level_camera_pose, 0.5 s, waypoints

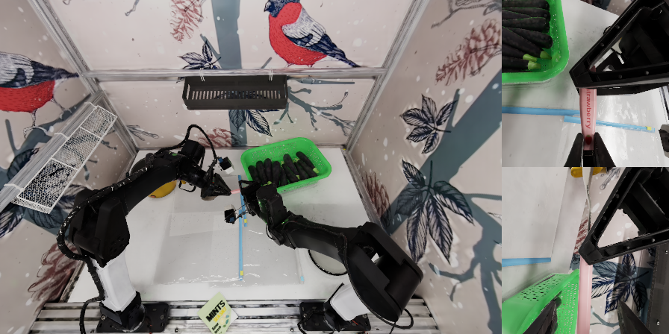R -31 619 417, -52 32 79, -22 -95 23, 55. L -91 623 408, 78 62 -7, 13 -27 -95, 12. Camera 795, -1 77 64, 100 1 0
R492655354448532579478405523055 L477656352578562493513473405012

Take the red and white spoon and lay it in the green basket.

R493655355447532579477405523049 L477656352578563493513473405005
